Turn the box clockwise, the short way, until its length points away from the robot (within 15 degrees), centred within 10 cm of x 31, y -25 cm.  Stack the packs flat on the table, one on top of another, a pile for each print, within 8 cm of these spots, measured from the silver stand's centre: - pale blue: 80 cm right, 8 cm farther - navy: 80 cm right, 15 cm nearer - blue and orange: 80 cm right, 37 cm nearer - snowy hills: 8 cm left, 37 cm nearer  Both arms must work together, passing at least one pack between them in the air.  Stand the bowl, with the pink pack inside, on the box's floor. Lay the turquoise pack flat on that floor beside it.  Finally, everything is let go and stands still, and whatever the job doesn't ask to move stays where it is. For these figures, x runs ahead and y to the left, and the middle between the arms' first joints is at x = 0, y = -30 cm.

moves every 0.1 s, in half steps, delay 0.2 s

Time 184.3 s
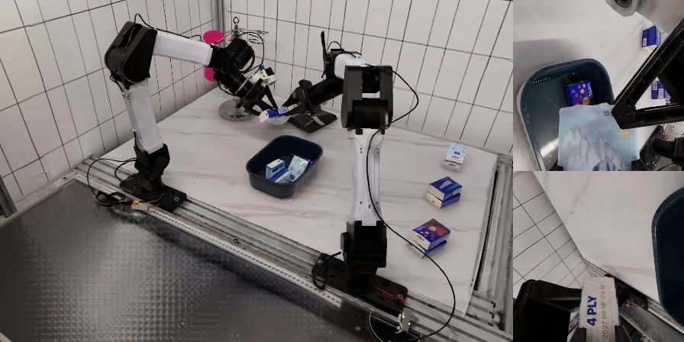C536 R522637510421558520535570438017 L514638507577561480543428446041

hold
R500500500499500502490
hold
R498498499499500502540
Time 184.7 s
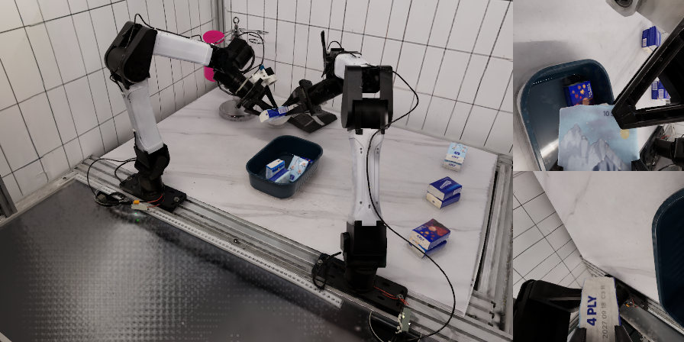C536 R522636510421558520536570438017 L514638508577561481543428446041

R498498499499500502540
R498500499499500502540
R498504499499500502519 L499496502
R500504497499500502512 L498496503
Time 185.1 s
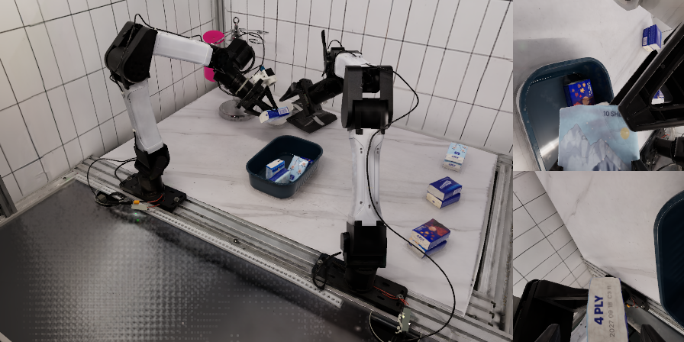C536 R522636511421558521535570438058 L514638507577561480543428446041

R498504496 L498496503
R498504496 L499496502
R498506496 L502496501
R499506494 L502496501
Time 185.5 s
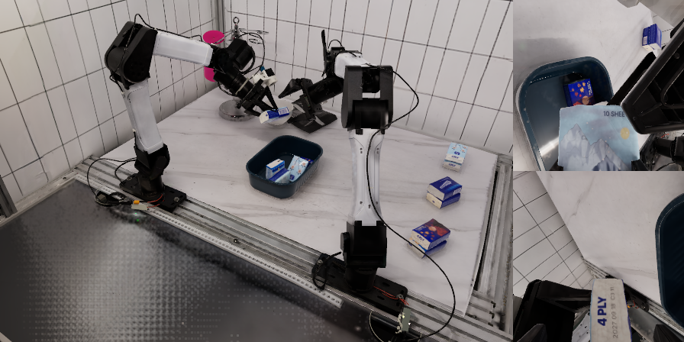C536 R522636511421558521535571439073 L514638507576561480543428446041

R520490490 L500496503
R539474485 L502496501
R549466475505492494500 L500496500
R551464466515482487500 L500496500
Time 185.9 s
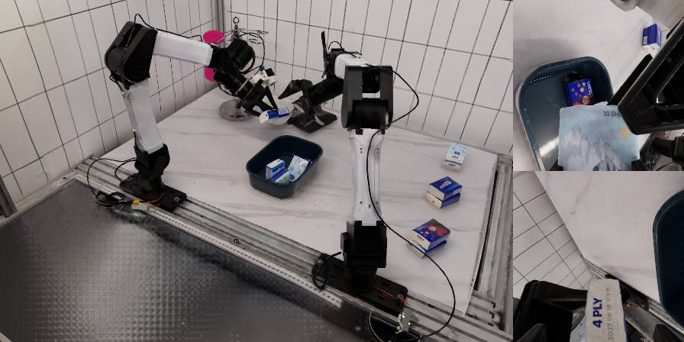C536 R523636510421558520535570437073 L514638507576561480543428446041

R524480458523470477500 L475504506505496504500
R502504451525462471500 L449514511511490509500
R491516456523462470500 L422524516515484514500
R489516461526464469500 L410534519517482521500
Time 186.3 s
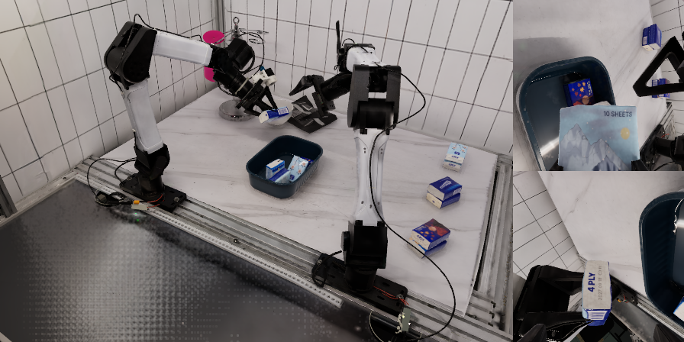C536 R530632507422560519541572444073 L513638507577561481544428446041

R491518466522468471500 L413538522517482523500
R496520466522470471500 L413544522516484525500
R497522468519470472500 L409546521516482525500
R496524469519470472500 L406546521518482526500
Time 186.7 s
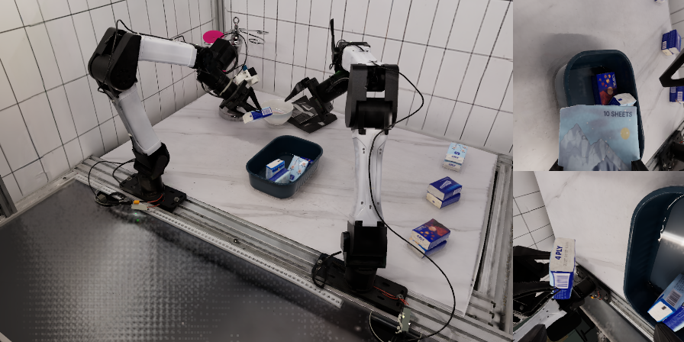C536 R527634502426566515557572460073 L500640509574567493553435445041

R497524470519470472500 L405544518518482526500
R496524469520470470500 L406542521518484526500
R497522470522472471500 L407544519518484526500
R498520473522472471500 L405544518517484528500
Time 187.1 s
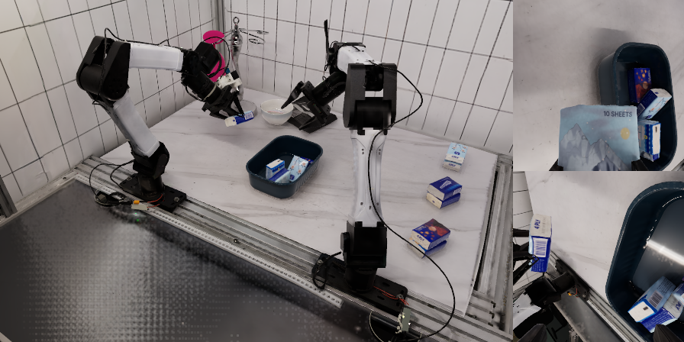C536 R526637498431572511568569475073 L487645512567574506564445447041

R500520477523472473500 L404544517517484528500
R500520480523472473500 L405542518515484527500
R500522480523470473500 L404544517515484527500
R499520482523470473500 L405544515514486528500
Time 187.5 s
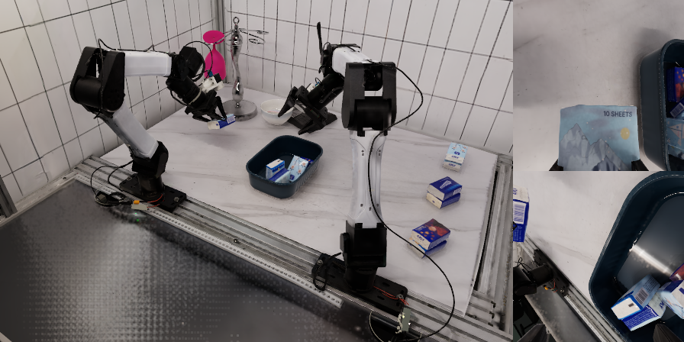C536 R524639494438577510577563490073 L473650515559579519575457450041

R499520482525470471500 L406542514514486528500
R499520482525472471500 L408540515515488527500
R500520480525472471500 L406540514515488527500
R501518483523472473500 L408538515515488527500
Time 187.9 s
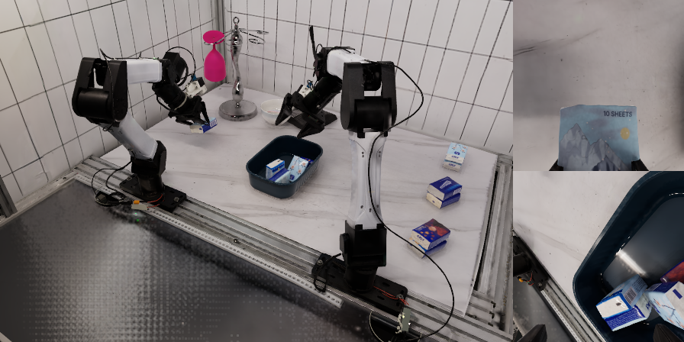C536 R523642490444582510583556506073 L458655518548582531584468456041

R501520486523472473500 L409536516515488527500
R501520486523472473500 L410536519517488528500
R501520486523472473500 L409534521518488526500
R501518486525472471500 L413540522518488526500
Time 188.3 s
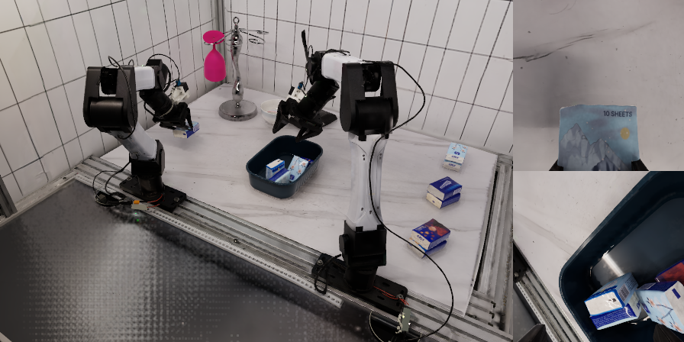C536 R521644486451586511586546522073 L444660520536584541591480463041

R503518487525470471500 L415546523516490525500
R503518487525472471500 L422548523516492525500
R503518490525472471500 L441554521513494520500
R503518490523474473500 L464554518511500516500
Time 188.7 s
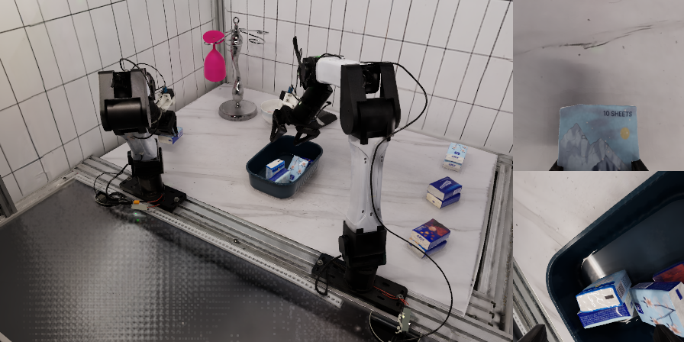C536 R520647482458590514586534538073 L431666522523584549595491471041

R503514492521476476500 L478552516509502512500
R505512496519480479500 L481540515508500509500
R505514496520480477500 L482522517507498508500
R503514492521478476500 L486508515507498508500
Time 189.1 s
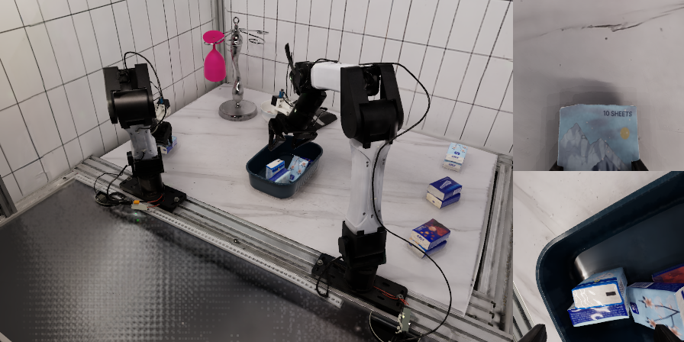C536 R519649479464592517583523551073 L427675522519584551596496472041

R502514491519478475500 L490506507504500505500
R501510496519480479500 L492508501
R504510498519482479500 L493510500
R505512496517484481500 L494510498
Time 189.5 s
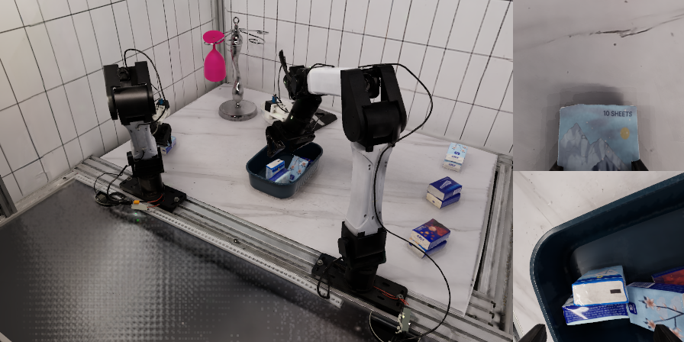C536 R518652476470593520579513560073 L426676524517582555596499472041

R504512495517482478500 L495510496
R503508500515486481500 L495508496
R506504505511490486500 L497504498
R510502507509494489500 L497504498
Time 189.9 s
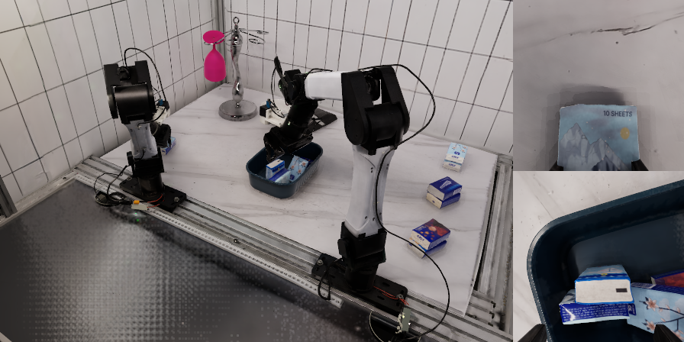C536 R517653474474593524574504567073 L425677524517582555596500471041

R510502507507496490500 L498504496
R509502504504498491500 L500504497
R509502504503498492500 L500502497
R506500502502498494500 L500502497
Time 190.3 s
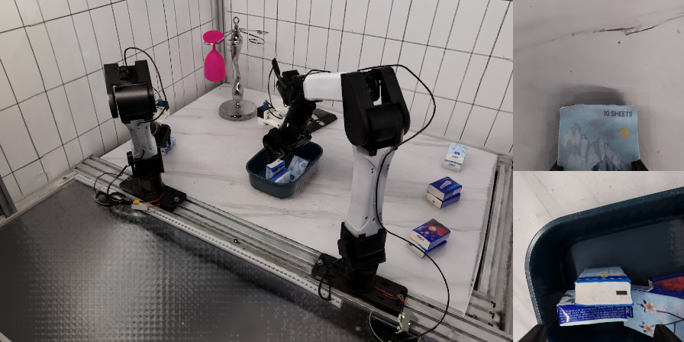C536 R517653475475593526572500569073 L425677525516582555596500471041

hold
hold
hold
hold
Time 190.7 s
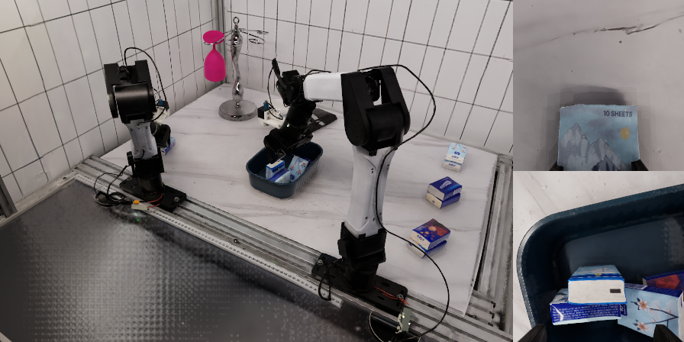C536 R518654475478594527572497569073 L425677525516582555596500472041

hold
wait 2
R494510505500498503500 L501502498498500499528
R488520509500496503500 L501502498498500499528
R483538515 L499478492498500499517
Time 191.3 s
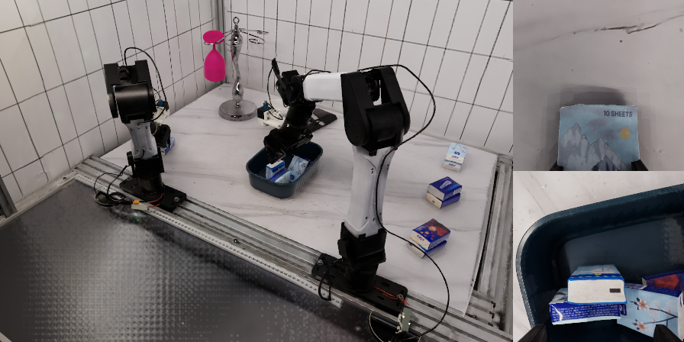C536 R518654475478594527572497570073 L425677524516582555596501472046

R481552515 L497456490
R482562514 L496442495
R484560511 L497438500507502500500
R486550512 L500450497
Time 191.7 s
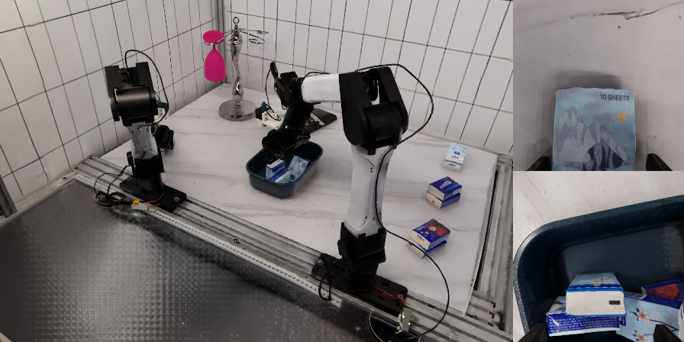C536 R516656477477593529571496571073 L424676522515584552596499473067

R487544510 L502458494
R490542510 L504460498
R492542507 L506460502506504499500
R492540507 L506462505507504498500
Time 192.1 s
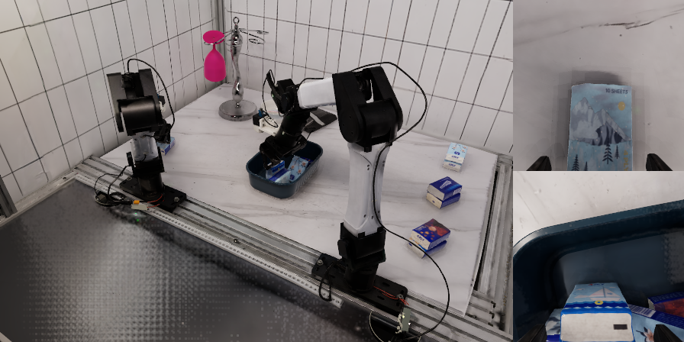C536 R515661478477593528570496571073 L423670520514584552597500474067

R492540504 L505462506508504499500
R492540504 L504460508508504499500
R494538501494502501500 L503462510508504499500
R496532499494502501500 L503468512508504499500
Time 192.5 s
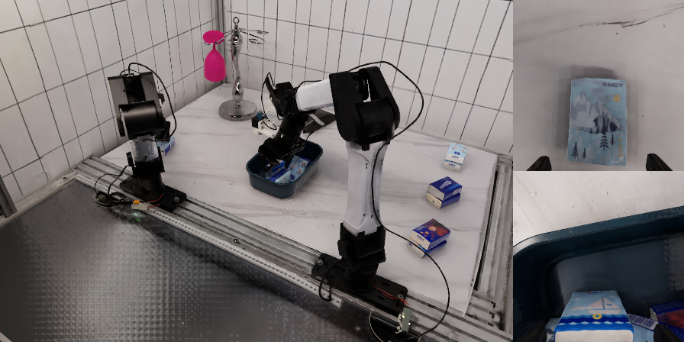C536 R514663479476593529570495572073 L423667519514585551597500474067

R497528498494502501500 L503474512510504497500
R497526498494502501500 L505476514511504499500
R500528497494502501500 L503476515511504499500
R500528497494502501500 L505476516511504499500
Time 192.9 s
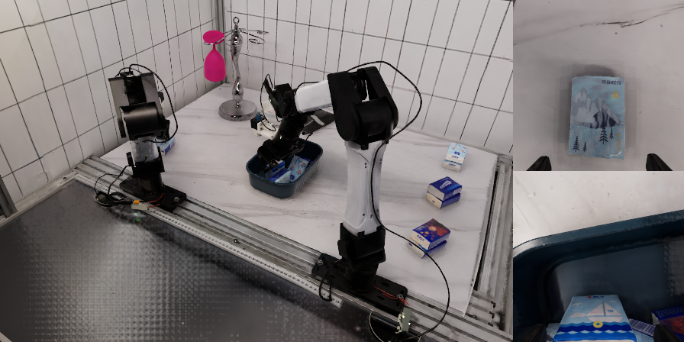C536 R514664480476593529570495572073 L423666518514585550597499474067

R500524497494502501500 L503478515510504500500
R498514499 L503484512508504499500
L501490508
L501496506
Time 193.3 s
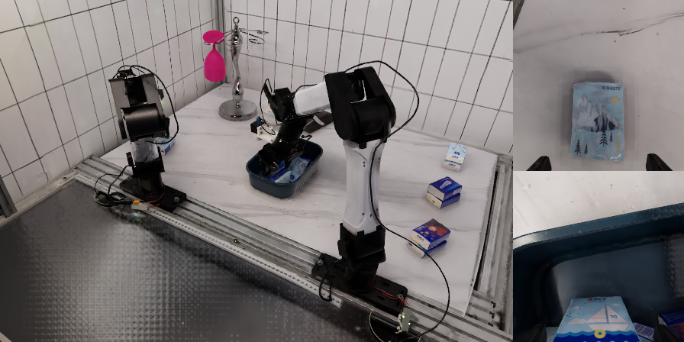C536 R514667479477594527570496572073 L423664519515584553596500473067

L499498504
L498498503
hold
hold
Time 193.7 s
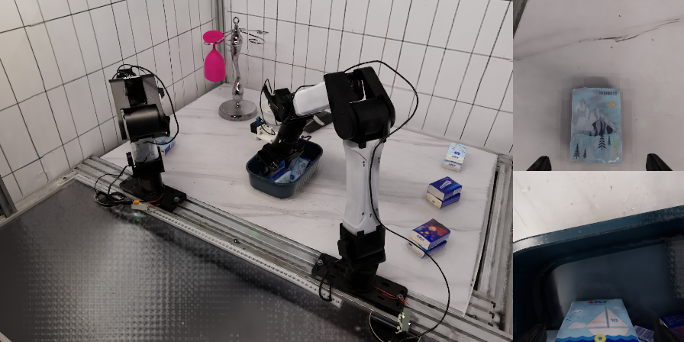C536 R513668479476593527570497571073 L424663520516583554596500471067

hold
R501500498500500500462
R501500498500500500462
R501500498500500500479
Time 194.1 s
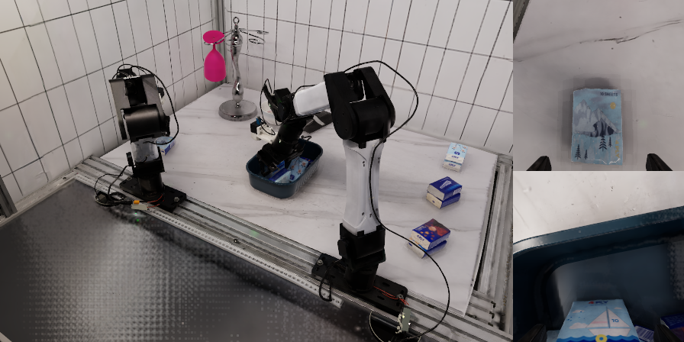C536 R513668479476593527570497571065 L424663520516582554596500472067

R501500498500500500494
R501498498500500500494
R501498498500500500494
R501498498500500500504
hold
R501478498
R501454498
R500416500
R500378503
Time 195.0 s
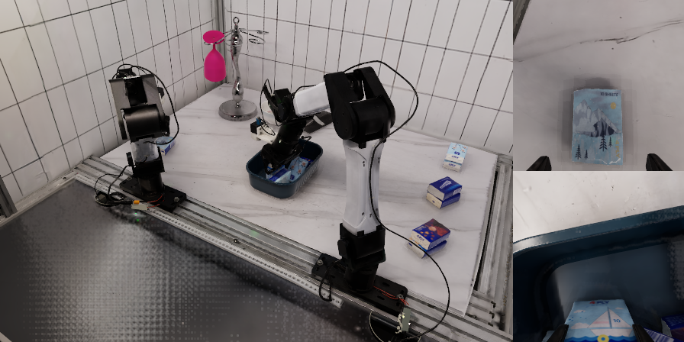C536 R513668479476593527570498571042 L424663520516582554596500472067

R498354506
R500352500
R503400490
R508446483
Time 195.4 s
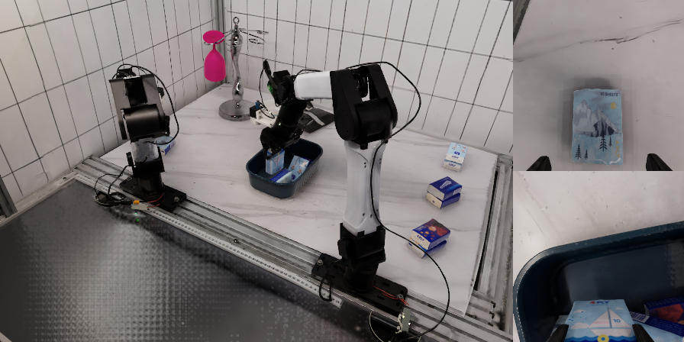C536 R512653481476593527570497571042 L424663520516582554596500472067

R509478479494500498500
R506482489
R502478497
R499476502
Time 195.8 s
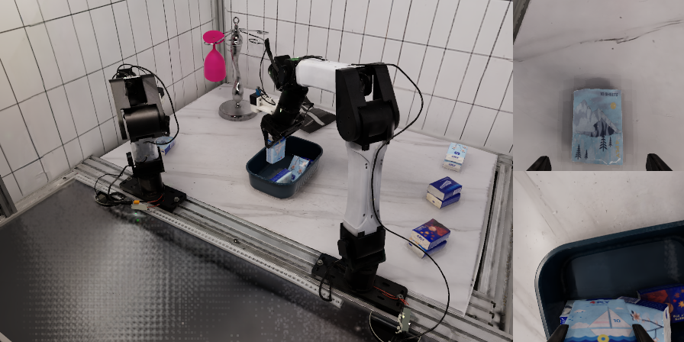C536 R513646480477594525570498571042 L424663520516582554596500472067

R498476503
R496478505506500502500
R499484504
R499490502
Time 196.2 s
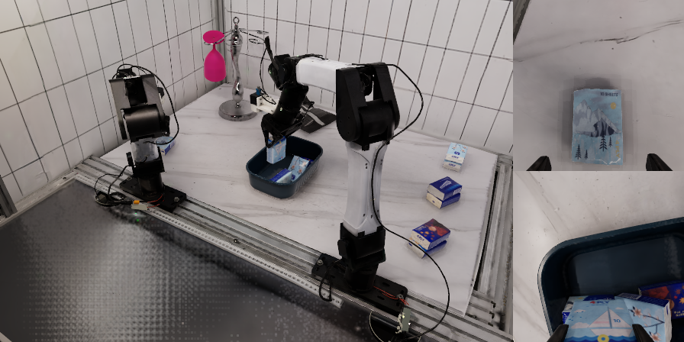C536 R513645479477594525570499571042 L424663520516582554596500472067

hold
hold
hold
hold
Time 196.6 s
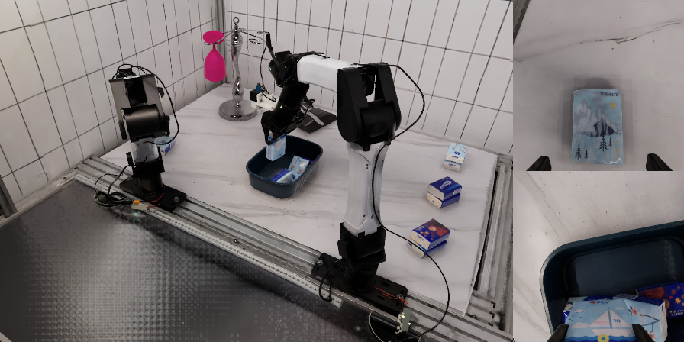C536 R513643479476593527570498571041 L424663520516582554596500472067

R498498506510502497500 L516494495495508496522
R494496511518504496500 L534488491493518492522
R489494517532506492500 L561478483490532487512
R486498522541508489500 L582474475488542483500
R487498530548510486500 L596474467484548478500
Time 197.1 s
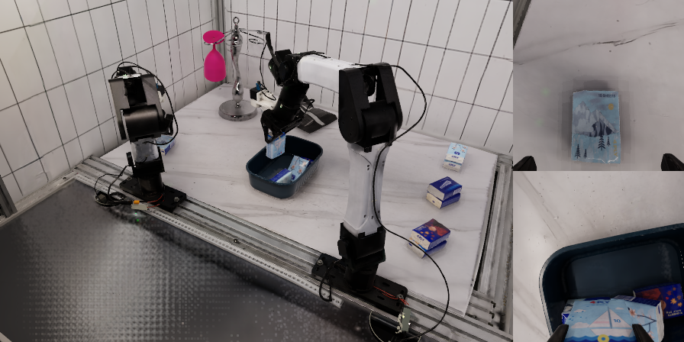C536 R513642480476592531571495570041 L425661520518583554595500469088

R490494540551514486500 L600474461483550477500
R489490547555516487500 L600474458481552475500
R489486550558516487500 L598474457479552474500
R489484550558516487500 L597472456479552474500
